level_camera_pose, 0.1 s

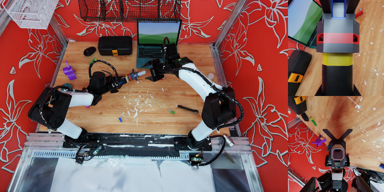R 12 674 490, -75 62 22, 32 64 -70, 58. L -129 776 509, 63 41 66, 34 62 -71, 33. Camera 869, 1 89 46, 100 -1 0
R503668373425562522532564430058 L468694377563541566534562429033

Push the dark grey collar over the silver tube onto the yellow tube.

R514666370425564520535563430058 L470695376563550559529556422021
